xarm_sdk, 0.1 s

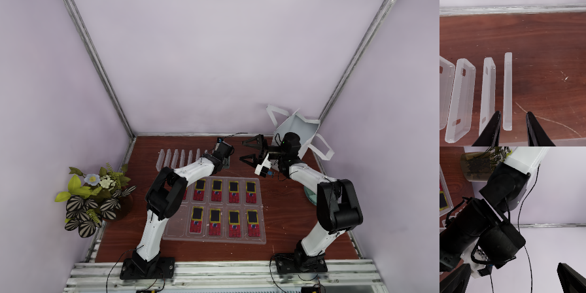R 364 -82 290, 5 100 -1, 2 1 100, 94. L 470 7 96, 68 -12 -73, -13 -99 5, 28. Camera -127 56 903, 65 -5 -76, -4 -100 3
right.set_servo_cartesian([364.0, -82.0, 290.4, 90.5, -1.1, 177.0])
right.set_gripper_position(848)
left.set_servo_cartesian([469.6, 6.7, 96.0, 176.3, -43.3, -4.7])
left.set_gripper_position(253)

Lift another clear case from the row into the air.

right.set_servo_cartesian([364.0, -82.0, 290.2, 90.5, -1.3, 177.0])
right.set_gripper_position(847)
left.set_servo_cartesian([468.8, 7.4, 88.5, 177.3, -42.4, -5.4])
left.set_gripper_position(207)
